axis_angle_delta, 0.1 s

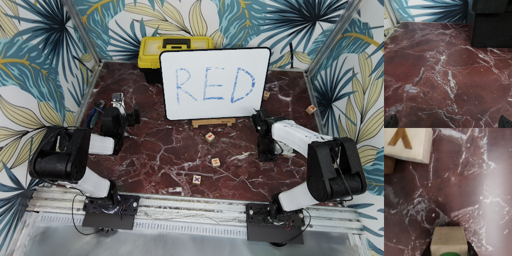R 221 -290 28, -1 -26 -97, -100 2 1, 29. L 381 318 85, 91 10 -39, 10 -99 -2, 93. Camera -116 2 841, 49 2 -87, 6 -100 1

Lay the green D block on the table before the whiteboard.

right position: -0.2 0.0 0.1; rotation: 0.50 0.68 0.54 0.2; gripper: 0.0
left position: 0.0 0.0 0.0
